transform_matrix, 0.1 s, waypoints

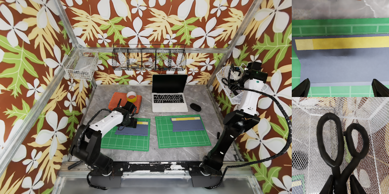R 458 -536 278, 50 -20 -84, -8 -98 18, 26. L 275 193 68, 20 -1 -98, -8 -100 0, 94. Camera -115 68 878, 63 -1 -78, 0 -100 1
right matrix: 0.862 -0.084 0.501 0.458 0.019 -0.980 -0.196 -0.536 0.507 0.179 -0.843 0.278; gripper: 0.026
left matrix: 0.977 -0.085 0.198 0.275 -0.084 -0.996 -0.012 0.193 0.198 -0.005 -0.980 0.068; gripper: 0.094

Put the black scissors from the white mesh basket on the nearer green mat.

right matrix: 0.873 -0.087 0.479 0.455 0.013 -0.979 -0.201 -0.534 0.487 0.182 -0.854 0.291; gripper: 0.000
left matrix: 0.976 -0.086 0.200 0.275 -0.085 -0.996 -0.014 0.194 0.200 -0.003 -0.980 0.068
